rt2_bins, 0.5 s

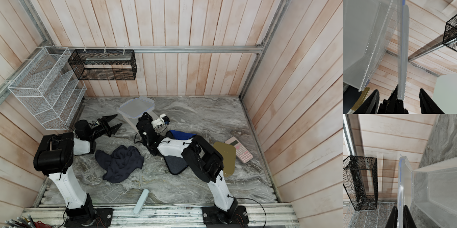R 448 66 180, 97 16 -16, -14 -12 -98, 6. L 449 229 134, 67 -74 -7, 37 26 89, 57. Camera -122 -64 890, 63 -1 -78, -1 -100 0

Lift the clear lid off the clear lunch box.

0 128 128 128 128 128 128 255 135 121 128 130 126 131 101
